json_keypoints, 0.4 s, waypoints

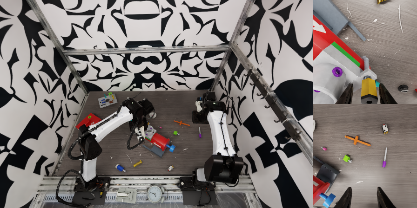R 301 -314 216, 33 9 -94, 0 -100 -10, 36. L 262 30 159, 1 2 -100, -26 97 2, 37. Camera -133 -87 921, 62 1 -78, 0 -100 -2
{"right": {"points": [261.5, -324.8, 328.5, 301.0, -286.3, 218.4, 300.9, -341.8, 213.0]}, "left": {"points": [260.6, 27.8, 278.7, 254.9, 57.9, 159.3, 269.7, 2.7, 158.3]}}

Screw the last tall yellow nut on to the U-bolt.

{"right": {"points": [261.6, -324.9, 328.5, 301.0, -286.5, 218.4, 300.9, -341.6, 213.0]}, "left": {"points": [259.5, 28.8, 279.7, 241.9, 55.1, 160.4, 276.5, 8.6, 159.1]}}
